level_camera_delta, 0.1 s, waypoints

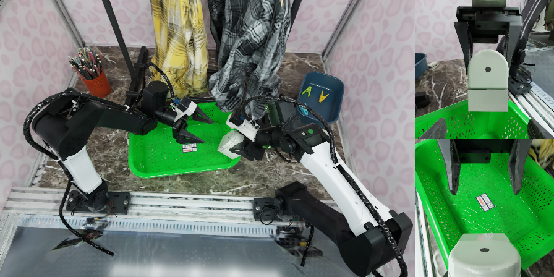R 102 679 349, -65 71 26, 38 1 92, 56. L 4 682 391, 92 7 -37, -37 -2 -93, 75. Camera 857, 2 88 47, 100 -2 0

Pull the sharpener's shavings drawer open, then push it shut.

R500500500500501499460 L536518481500500501499
